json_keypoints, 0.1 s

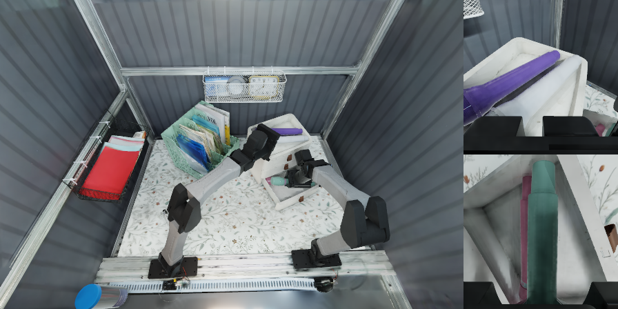R 328 -235 100, 30 -3 -95, -95 6 -30, 31. L 413 -147 253, 64 -69 -35, -74 -68 -1, 0. Camera -107 54 899, 62 -3 -79, -6 -100 -1
{"right": {"points": [292.1, -231.6, 214.0, 352.8, -236.4, 107.5, 304.0, -233.3, 91.8]}, "left": {"points": [336.3, -64.7, 294.9, 405.4, -154.2, 253.3, 420.2, -140.7, 253.6]}}

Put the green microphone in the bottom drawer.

{"right": {"points": [292.7, -232.1, 190.2, 335.5, -239.7, 77.9, 316.3, -238.9, 72.4]}, "left": {"points": [336.2, -63.3, 272.9, 403.5, -150.3, 223.8, 418.1, -136.7, 223.9]}}
